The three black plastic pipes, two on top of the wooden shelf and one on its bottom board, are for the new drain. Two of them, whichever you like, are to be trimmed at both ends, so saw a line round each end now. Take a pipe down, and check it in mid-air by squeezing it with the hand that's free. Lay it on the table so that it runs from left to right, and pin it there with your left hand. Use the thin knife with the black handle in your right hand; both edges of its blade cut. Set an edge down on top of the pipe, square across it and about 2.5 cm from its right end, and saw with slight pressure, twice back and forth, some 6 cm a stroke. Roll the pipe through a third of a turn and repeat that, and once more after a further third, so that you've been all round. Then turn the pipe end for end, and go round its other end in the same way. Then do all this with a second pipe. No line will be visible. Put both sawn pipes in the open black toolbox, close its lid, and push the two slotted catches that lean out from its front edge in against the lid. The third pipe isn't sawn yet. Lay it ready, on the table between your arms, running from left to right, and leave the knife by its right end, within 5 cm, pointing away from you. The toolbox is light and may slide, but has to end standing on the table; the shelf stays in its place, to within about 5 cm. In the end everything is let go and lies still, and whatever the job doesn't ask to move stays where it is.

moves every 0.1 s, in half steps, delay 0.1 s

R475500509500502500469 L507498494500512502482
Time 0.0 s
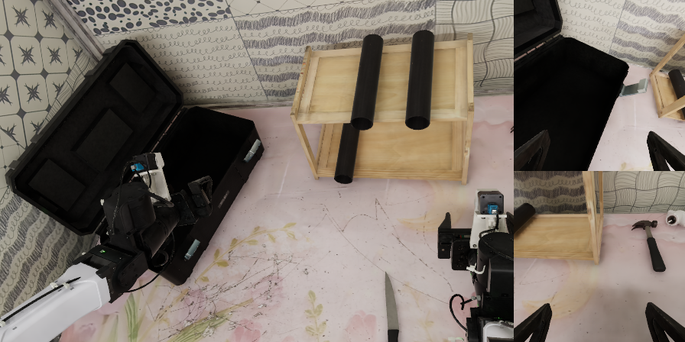C552 R540697345507541591599505490093 L409673372519546587597478490093

R452500516500502498469 L512496487499524506482
R416498529498506498483 L520492478500542510490
R400494541498510498500 L527486470501556514500
R394488550500518498500 L535482462501568516500
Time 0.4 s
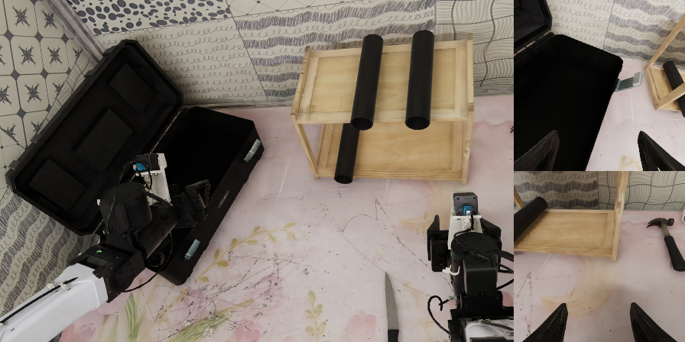C552 R529698347504543590600504494063 L410673371527548583596480480076

R398490549500522498500 L543484459502576518500
R403496544498526498500 L547480458502580518500
R405498544495528497500 L550468457506582517500
R405500546495528497500 L550464457505584515500
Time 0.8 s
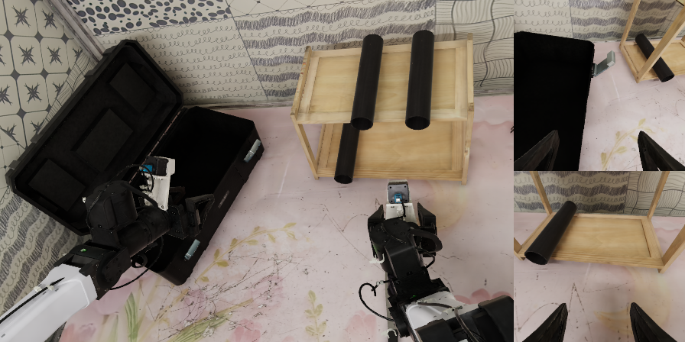C552 R506697356505542590600502493063 L414673366548553570586487451076

R405502546495526497500 L550472453503584516500
R422512548495524495500 L547484452501584516500
R435520552495520495500 L545490448499584516500
R459524551495518495500 L542490445497584517500
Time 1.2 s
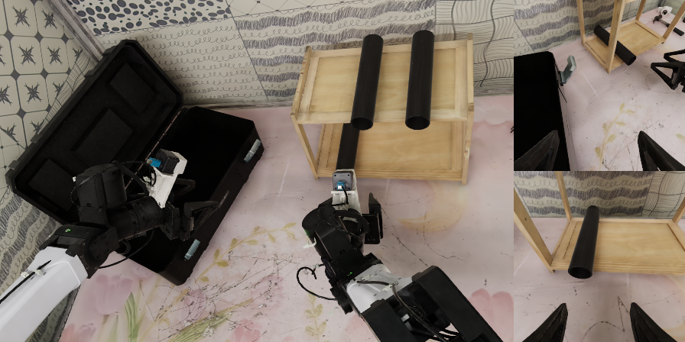C552 R487696365511543590599501487063 L420669362566557549563494422076

R473524548495514497500 L537488443497584517500
R489516529497512496500 L535488440497584515500
R498508513498508498500 L534492434497582515500
R502502502500506498500 L533494430495582513500
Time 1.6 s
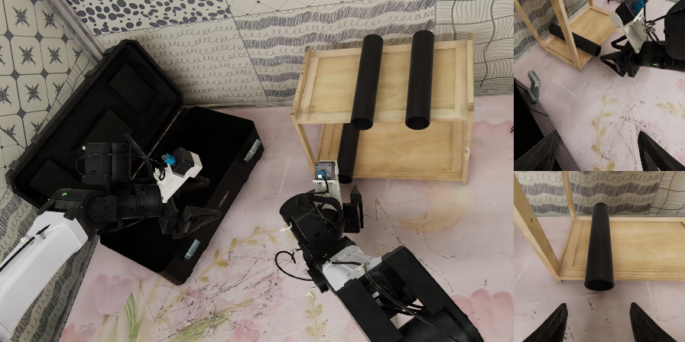C552 R482700372516544588598500483063 L426666359573564523530499405076

L532492428493580514500
L529490433492572510500
L522492436491562508500
L512494447491542504500
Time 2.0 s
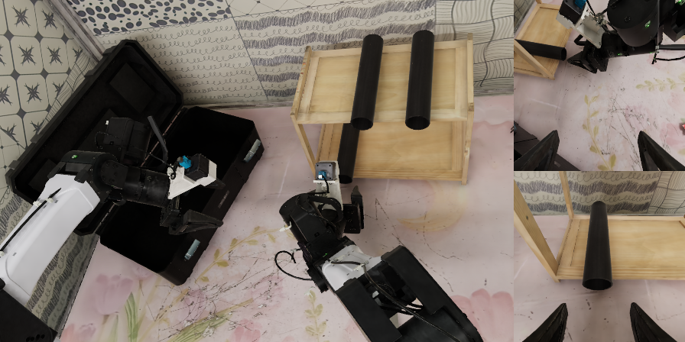C552 R483700372517544588598499481063 L431666353570572495492501400076

L506494458490526500500
L504494469491514498500
L504492479491508498500
L507490484493506495500
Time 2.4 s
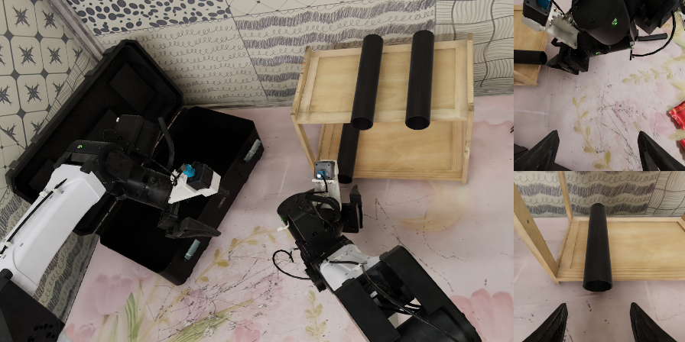C552 R483700372518544588598499480063 L431666350567573488483499401076

L507490486493506495500
L508492490495504495500
L507496493495502497500
L503498495
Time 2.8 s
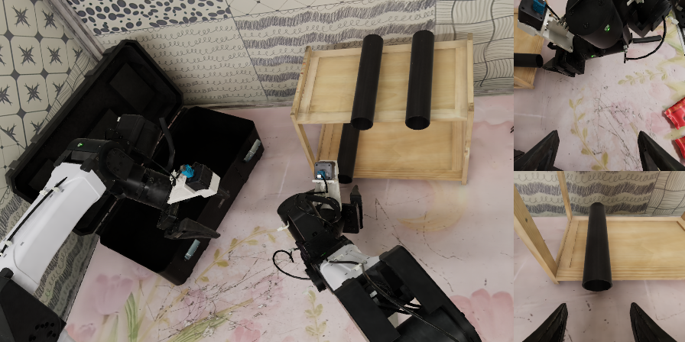C552 R483700372518544588598499480063 L432665348568572485481497402076

hold
hold
hold
hold
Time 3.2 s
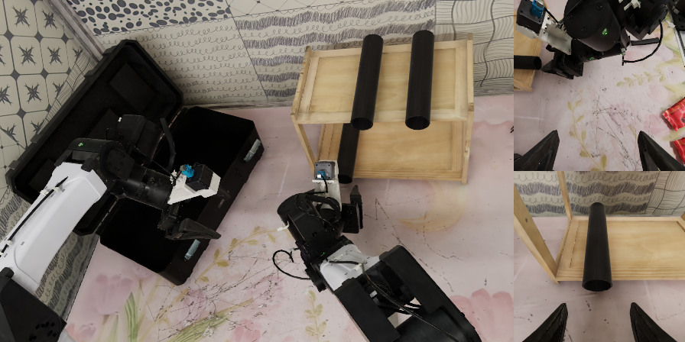C552 R483700372518544588598499480063 L432665348568571484481497402076

R502506508
R502512518
R506522531
R510528541
R512524549
R514516550
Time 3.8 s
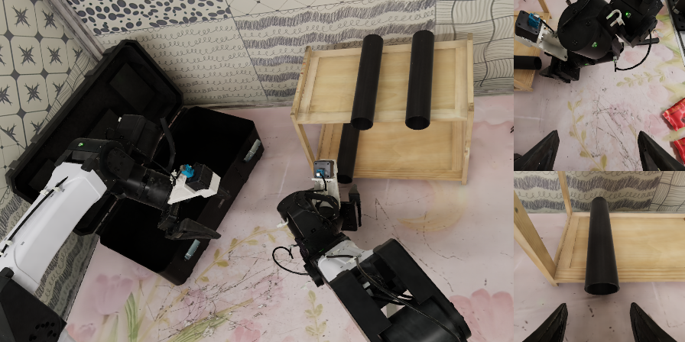C552 R482704376519545587598498479063 L432665348568571484481497402076

R509506543
R505500536
R502498530
R504498528
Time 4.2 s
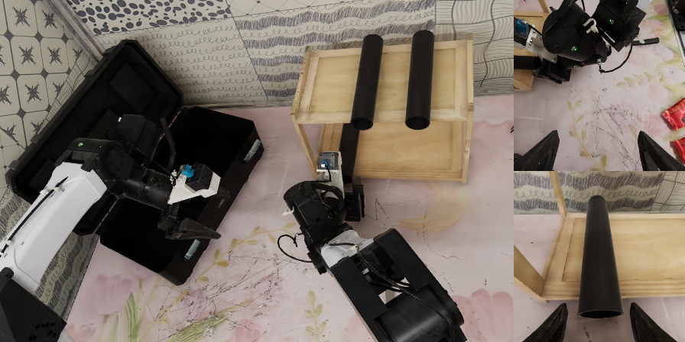C552 R484707381520545587598499479063 L432665348568571484481497402076

R505500525
R506502521
R506502521
R506502521
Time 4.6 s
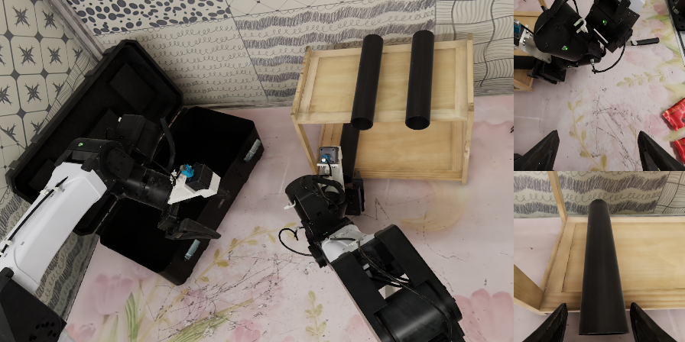C552 R484707385519544588598499479063 L432665348568571484481497402076

R506502519
R505504513
R504504509
R503504505
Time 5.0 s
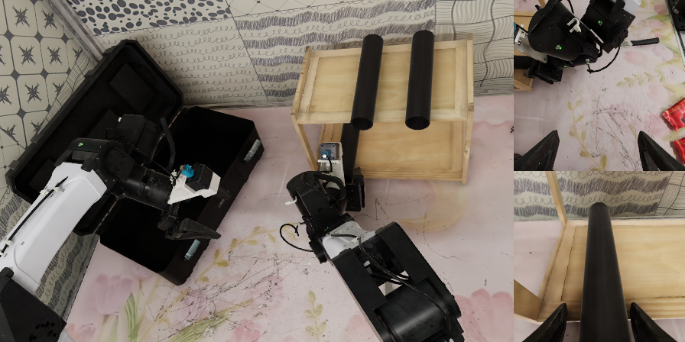C552 R485707387519544588598500479063 L432665348568571484481497402076

R503504505
R503504505
R503504505
R503502504
R503500504
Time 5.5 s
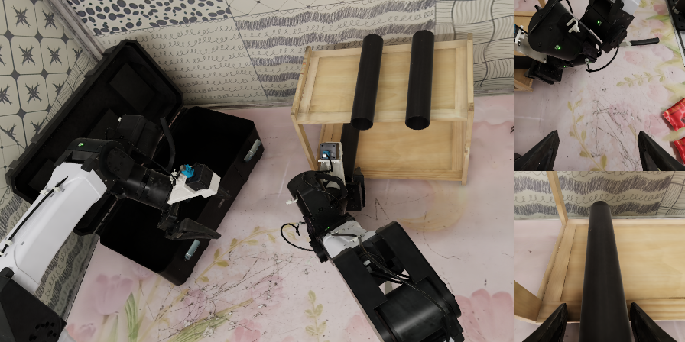C552 R485707387518544588598499480063 L432665348568571484481497402076

hold
hold
hold
hold
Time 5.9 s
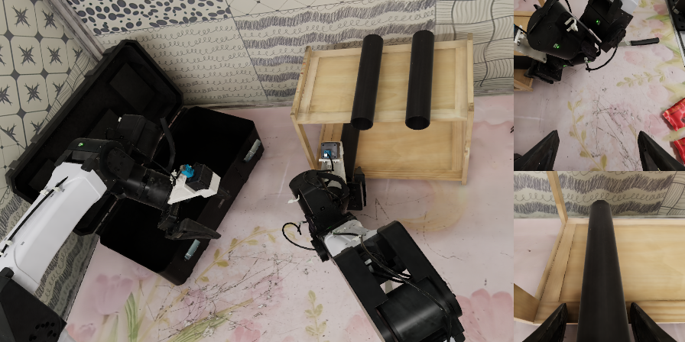C552 R485707387518545588598499481063 L432665348568571484481497402076

R500498500500500500460
R500498500500500500460
R500498500500500500460
R500498500500500500464
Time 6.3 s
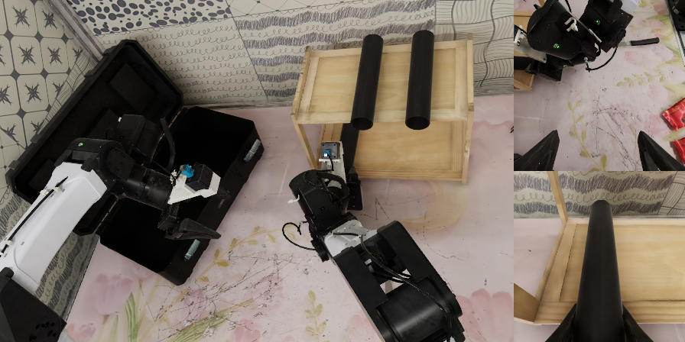C552 R485707387517545588598499481038 L432665348568571484481497402076

R500498500500500500464
R500498500500500500464
R500490490502502502490
R498480478
R492472449505504503490
R492466420504506501490
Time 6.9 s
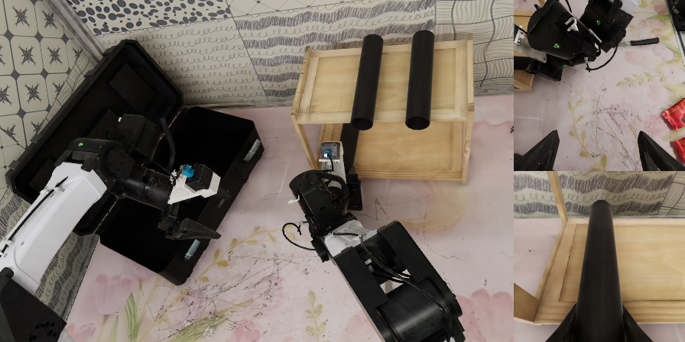C552 R485707387517544588598499481037 L432665348568571484481497402076

R482456389502506502490
R473446375505504503490
R471434369505502503490
R477428366505500503490
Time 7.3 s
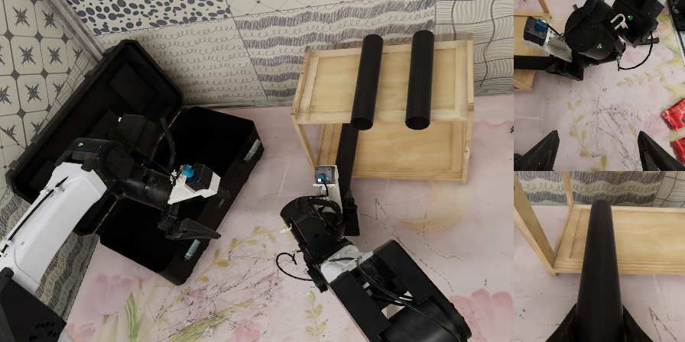C552 R481705370516546587599497483037 L432665348568571484481497402076

R480420371507494505490
R483418375507488505490
R477426395507462503490
R470432410504440501490
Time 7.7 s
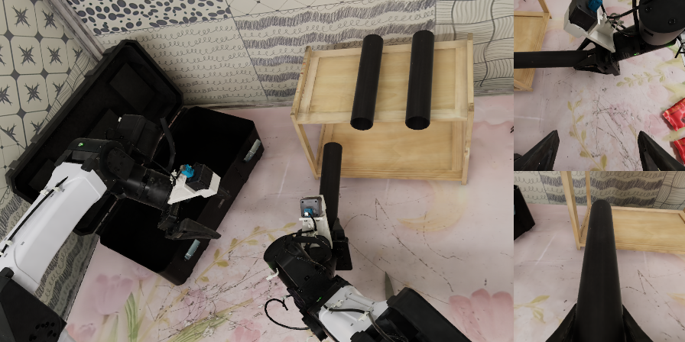C552 R475695350507545589600499493037 L432665348568571484481497402076

R470452433502412498490
R465460448500394498490
R469474457498382498490
R464484452494374499490
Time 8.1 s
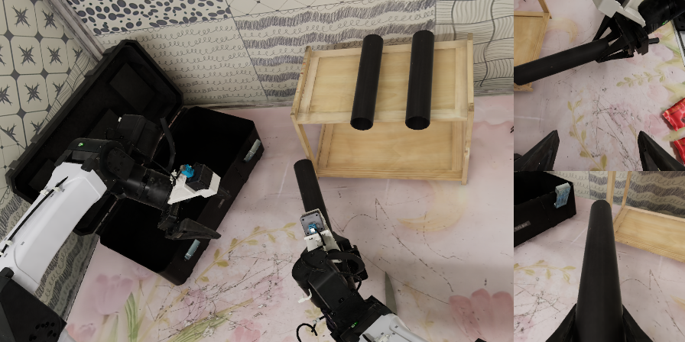C552 R474689342475548584596500529037 L432665348568571484481497402076

R458496443490370502490
R456506433486366503490
R453494440487370509490
R456488446488374513490
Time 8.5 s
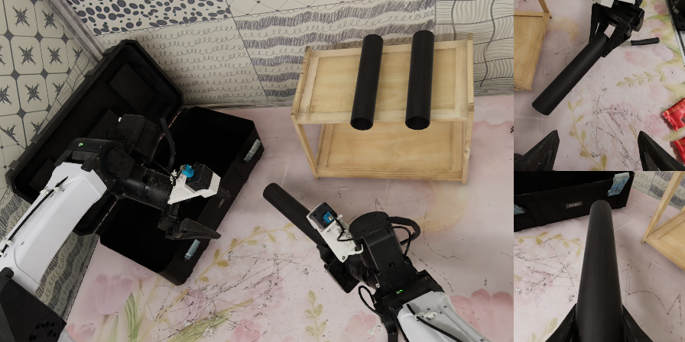C552 R474689341437553556568503573037 L432665348568571484481497402076

R462474465498394513490
R469460480509414513490
R476466474509442513490 L503506505502500498500
R482478463502464510490 L506510509505500497500
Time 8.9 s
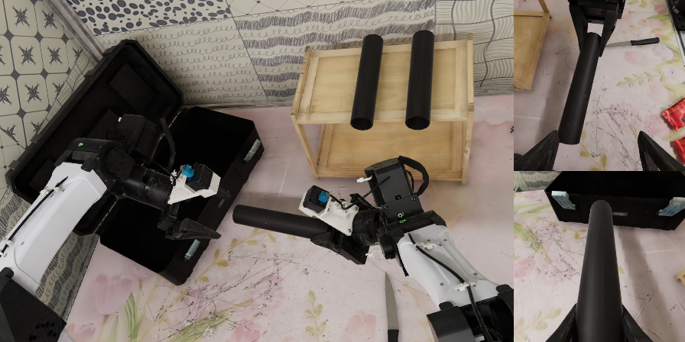C552 R470684346416550523526500596037 L432665348568571484481497402076

R487494456493478507490 L515530511507500496500
R490498463491486508490 L521550514507500496500
R492494471493490507490 L528572507
R491494475493490507490 L535578503
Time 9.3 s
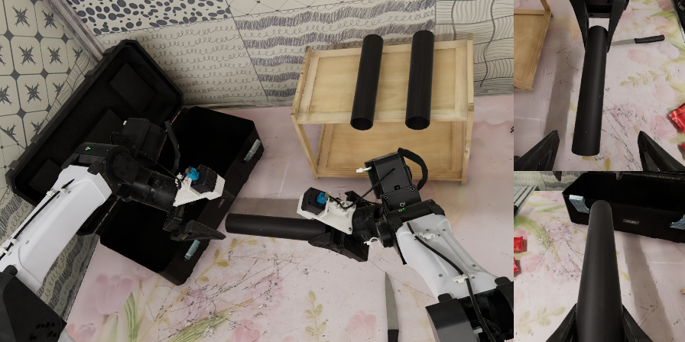C552 R469684343414549517520501598037 L434670349569571485481498402076

R494496479493492506490 L529574494500500500500
R495496485495496503490 L524564487496500501500
R498496492 L515540495
R499496496 L508526498
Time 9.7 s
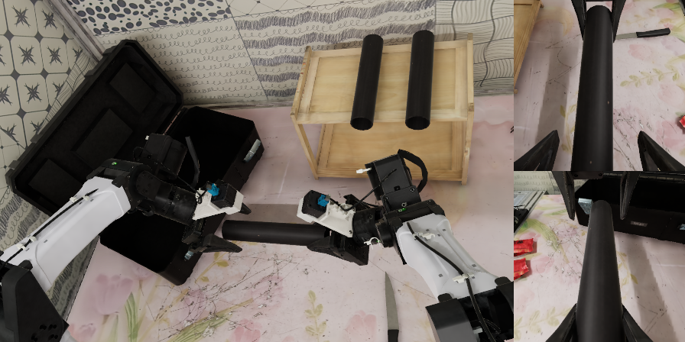C552 R468684341413548513517504598037 L437679347568571483480496402076

L504514501
L504512499
L501512496
L501514496
